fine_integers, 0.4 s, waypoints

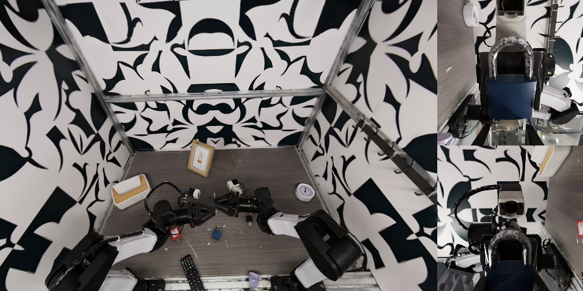R 256 -5 209, 8 100 0, -2 0 -100, 37. L 223 16 207, 13 -99 -1, 1 -1 100, 33. Camera -62 -17 877, 70 0 -72, -2 -100 -2
25639,-545,20883,-15697,808,-520,3749,22266,1565,20713,15799,1072,908,3254

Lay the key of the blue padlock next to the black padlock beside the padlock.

25637,-545,20906,-15690,797,-528,0,22197,1533,20808,15797,1070,909,2864
